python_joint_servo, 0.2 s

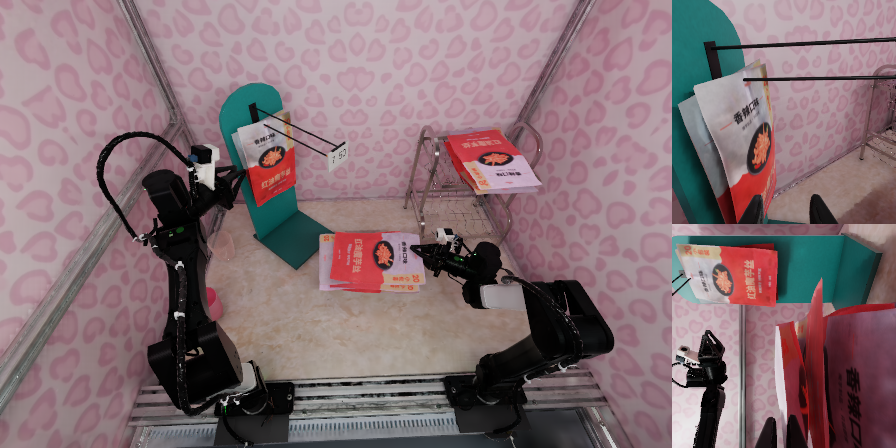R joints 1 88 26 62 -60 89, 334 -151 199, 48 88 -1, 1 -1 -100, 5. L joints 21 79 77 2 54 3, 415 321 435, 84 -54 0, -54 -84 -5, 27. Camera -145 95 870, 66 -2 -75, -3 -100 0
right.servo_j([0.021, 1.528, 0.454, 1.086, -1.042, 1.562])
right.gripper.move(0.005)
left.servo_j([0.372, 1.380, 1.345, 0.044, 0.949, 0.049])
left.gripper.move(0.027)

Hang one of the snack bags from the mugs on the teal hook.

right.servo_j([0.019, 1.458, 0.480, 1.076, -1.034, 1.630])
right.gripper.move(0.001)
left.servo_j([0.307, 1.234, 1.161, 0.079, 0.875, 0.140])
left.gripper.move(0.028)
